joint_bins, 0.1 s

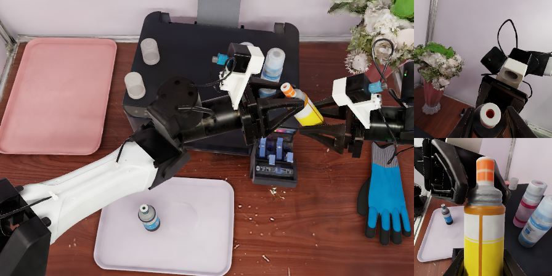R joints -5 82 73 -55 -73 -65, 308 -180 290, 24 93 -27, 97 -25 1, 36. L joints -45 103 74 39 34 -23, 317 -138 346, 19 -97 14, -94 -14 32, 37. Camera -4 1 830, 46 -1 -89, -1 -100 0

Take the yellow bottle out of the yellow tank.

128 128 128 128 128 128 53 128 128 128 128 128 128 150
